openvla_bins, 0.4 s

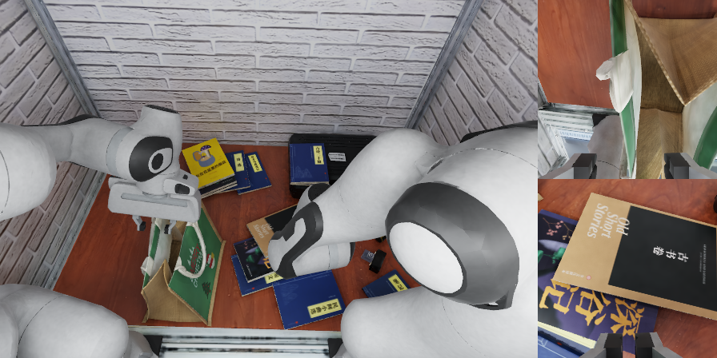R 88 179 871, -10 52 85, 75 -53 41, 8. L -270 115 715, -19 91 37, 98 15 14, 47. Camera 891, 3 -63 -78

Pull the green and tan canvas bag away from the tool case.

129 127 128 129 128 128 34 123 155 138 128 128 128 161
